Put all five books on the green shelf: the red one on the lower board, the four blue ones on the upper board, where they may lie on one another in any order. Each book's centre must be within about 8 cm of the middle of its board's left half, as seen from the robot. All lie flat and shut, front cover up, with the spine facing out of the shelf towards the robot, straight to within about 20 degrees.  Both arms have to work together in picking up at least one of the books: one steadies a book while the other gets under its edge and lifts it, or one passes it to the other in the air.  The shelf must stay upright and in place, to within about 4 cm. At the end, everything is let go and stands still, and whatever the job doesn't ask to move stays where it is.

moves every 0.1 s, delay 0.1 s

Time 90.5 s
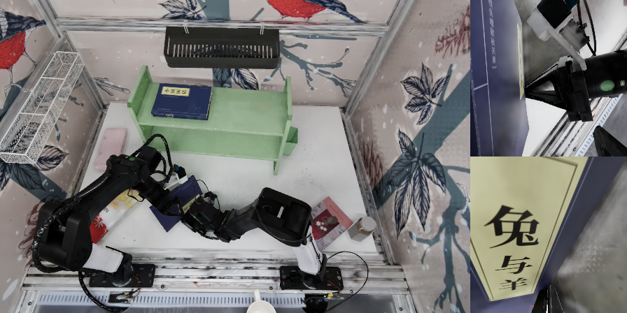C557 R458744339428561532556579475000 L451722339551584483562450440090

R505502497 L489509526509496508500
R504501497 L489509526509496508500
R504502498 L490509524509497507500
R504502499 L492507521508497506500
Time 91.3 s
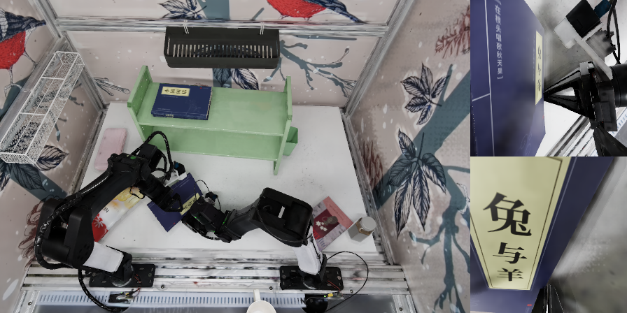C557 R458744339428562532557579475000 L449724344546588490567458439090

hold
L501500498
L501500498
L501500498
L501500498
L501500498
L501500498
L501500498
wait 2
L501500499500501499460
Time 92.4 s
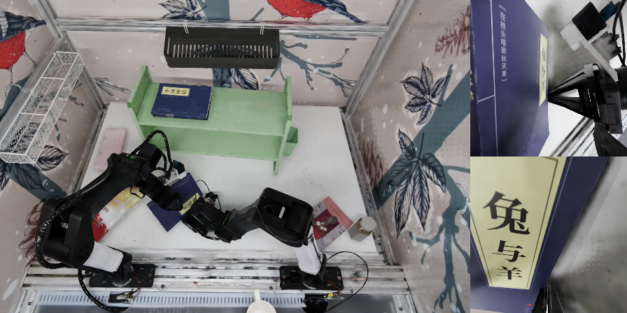C557 R459743338429562532557578475000 L448725345545589491568459439090

L501500499500500499460
L501500499500500499460
L501500499500501499460
L500500498500501499460
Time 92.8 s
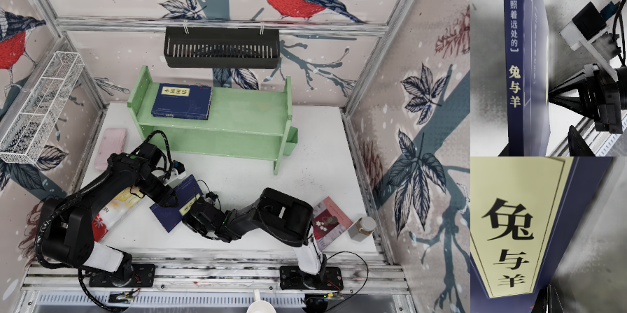C557 R459743338429562532557578475000 L448725345545589491568459439042

L500500498500500499478
L503499496498500498492
L503499496498500498492
L503499496498500498492
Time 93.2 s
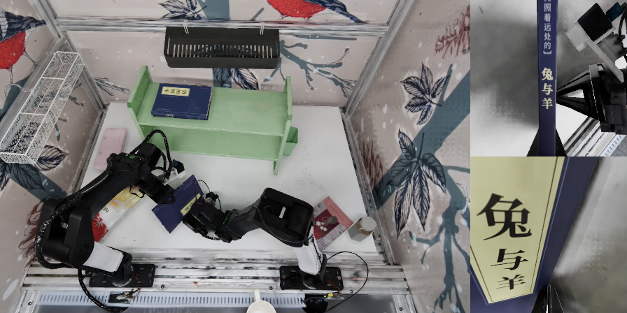C557 R459743338429563532557578474000 L447725346544589493568461438008

L503499496
L503499496
L503499496
L503499496
R499501501 L502499496
L502499495
R500499498 L501496494497500499492
R502497496 L500493493496499500492
R507491491 L495481494498495504492
R511485486500499499500 L491470496501491509492
R519478487503496496500 L487441500515483511492
R524471489506491494500 L482420509531475514492
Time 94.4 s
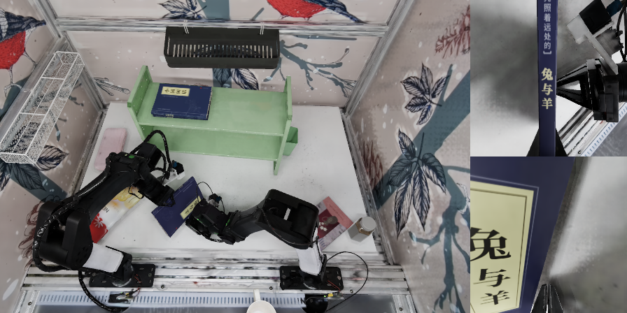C557 R463743336432566532560575473000 L448720342545589490571458444008

R545458498515484489500 L483404512539467505492
R562444509523477486500 L485398514540462495492
R570434518527474487500 L487397523535455482492
R566431523529473489500 L490395532532450473492
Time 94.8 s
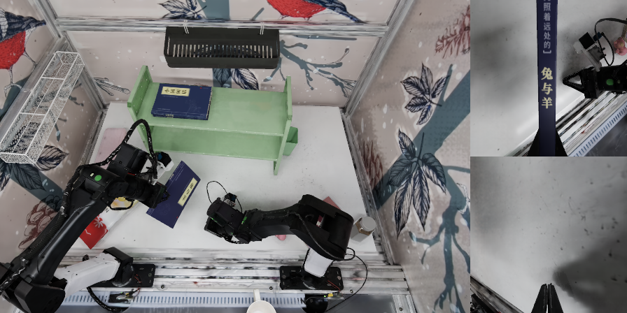C557 R481740332444578529577562482000 L449695337547585522579469448008

R564445520528472487500 L492396552527444467492
R566458518527471483500 L494395569525439461492
R568468517524472480500 L493400586522434458492
R567471517523472479500 L493406594519432456492
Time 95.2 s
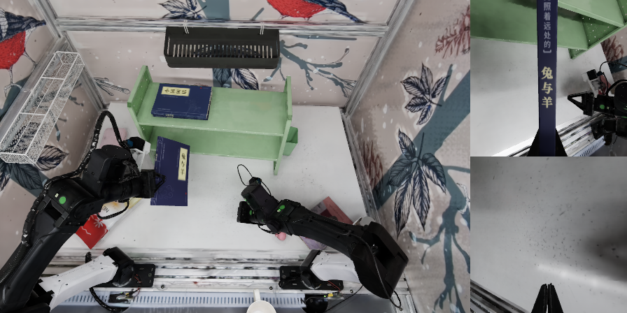C557 R511725339457582536590542511000 L451668340553563557583449479008

R566475515520472478500 L491416597518432455492
R566479514517472478500 L487419596520431454492
R566483510514472478500 L482432592522431453492
R566484510512472478500 L478437587524430453492
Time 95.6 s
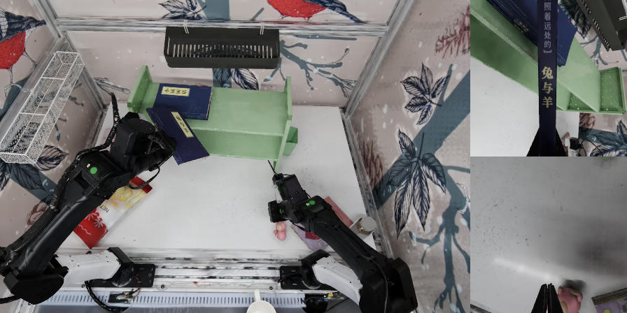C557 R539725339477590536595514527000 L458659363533551579563425522008

R565485506510472480500 L481454585524434457492
R565487504508473480500 L485468584524437462492
R563489499505474482500 L488483577522452473492
R562491495504475483500 L488490570521466483492
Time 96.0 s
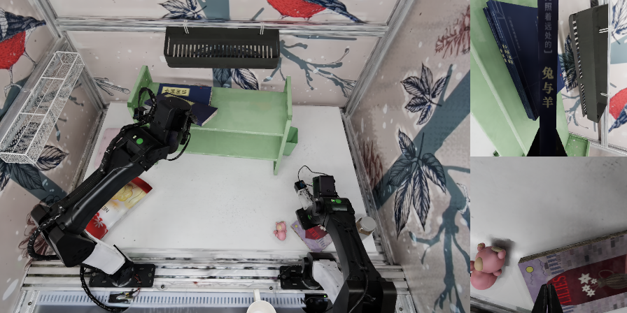C557 R564728333493597524592497538000 L463660387503542591520411541008

R557495491502478485500 L482493553519476491492
R555498488501481486500 L475499543516481497492
R547502485499486488500 L474502530512483501492
R543506483498490490500 L476506521509484503492
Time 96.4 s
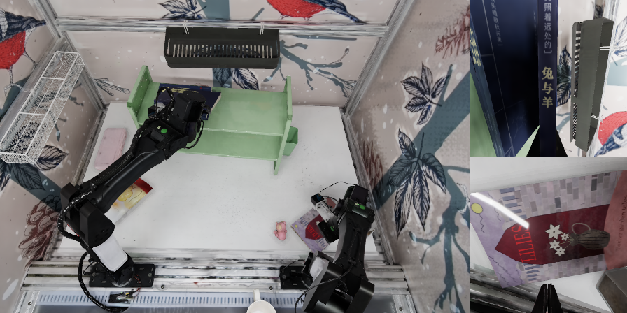C557 R581731321500599511588495547000 L466665401496535593505407535008

R533502494502494491500 L477504515506485504492
R526498504506497492500 L477503513505486504492
R521493516510496492500 L478503512504486504492
R519491521512496492500 L477503511504486504492
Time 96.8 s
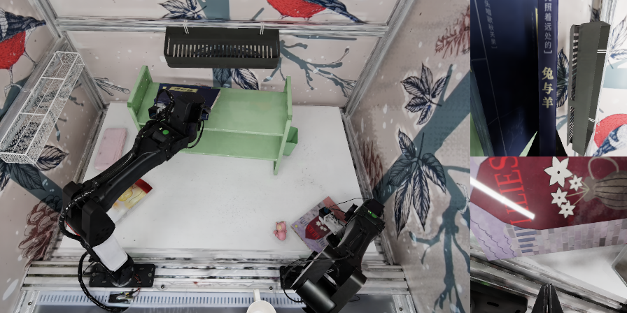C557 R586735312500600500588500548000 L466665403495532594503406533008

R518490524512497492500 L477503511504486504492
R517490525513497492500 L477503511504487505492
R517490525513498492500 L478502509503487505492
R517490525513498492500 L480501505502488504492
